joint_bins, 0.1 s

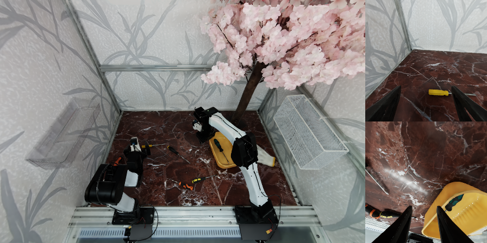R joints 30 135 126 -82 -1 -5, 392 -77 96, -4 1 -100, 57 -82 -3, 45. L joints -3 89 11 65 -16 -1, 358 332 115, 95 22 -21, 22 -98 -4, 95. Camera -115 59 900, 64 0 -77, 0 -100 0

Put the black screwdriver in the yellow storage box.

132 129 129 130 128 129 124 128 128 128 128 128 128 255
